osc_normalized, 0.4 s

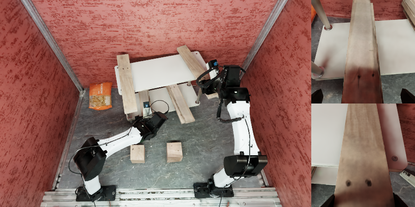R 448 -275 365, 77 24 -59, 30 -95 0, 66. L 380 30 168, 83 11 -55, 14 -99 0, 93. Camera -99 -18 1005, 56 0 -83, -3 -100 -2

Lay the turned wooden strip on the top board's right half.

[0.005, 0.001, 0.008, -0.011, -0.009, -0.003, -0.84, 0.001, -0.002, 0.001, -0.002, 0.005, -0.001, -1.00]
